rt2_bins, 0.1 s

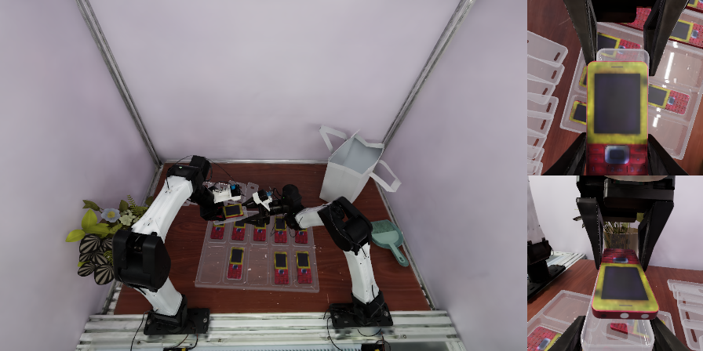R 319 92 161, -19 98 0, 98 19 0, 54. L 310 170 189, 5 -43 -90, -98 -19 4, 52. Camera -127 56 903, 65 -5 -76, -4 -100 3

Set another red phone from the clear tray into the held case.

0 128 127 128 128 128 128 218 128 128 128 128 128 128 225
